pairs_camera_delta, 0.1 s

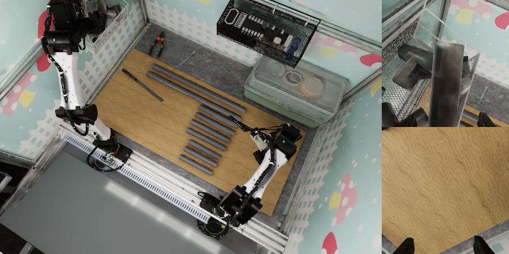R 312 122 1062, -1 20 98, 87 -49 11, 59. L -358 -421 954, 22 -61 76, 97 3 -26, 52. Camera 1206, 0 -32 -95

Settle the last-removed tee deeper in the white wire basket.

R: rotation rx=+0.1 ry=+0.1 rz=+0.0 grip=+1 | L: position x=+1 y=-12 z=-6 rotation rx=+4.5 ry=+1.4 rz=+1.2 grip=+1
